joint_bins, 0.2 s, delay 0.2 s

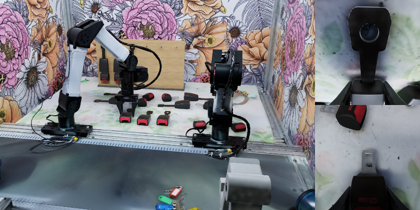R joints -1 48 8 -10 -4 -6, 215 -301 17, 61 5 -79, 9 -100 1, 51. L joints -41 106 62 -55 10 -47, 186 101 17, -22 -3 -97, 11 -99 1, 47. Camera -1079 -254 595, 91 16 -38, 17 -99 0

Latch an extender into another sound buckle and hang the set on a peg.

132 100 153 80 125 127 29 126 118 132 118 124 118 6
